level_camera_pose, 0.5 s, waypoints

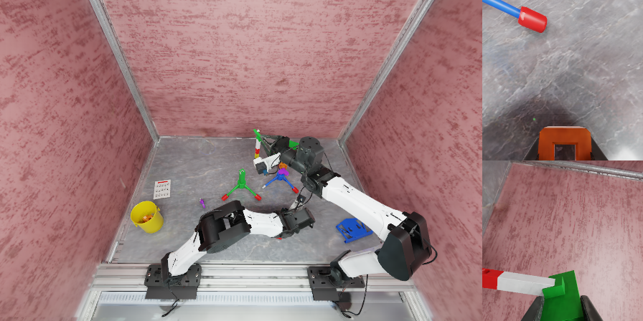R 98 505 507, -69 8 72, -15 -99 -4, 33. L 254 830 359, 37 72 59, 85 0 -53, 34. Camera 863, 2 78 63, 100 -3 0
R524626377431508572485401496033 L563708340537572559585500447034

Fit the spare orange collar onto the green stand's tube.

R528626373430504571485402491020 L548691344549563560579497438000
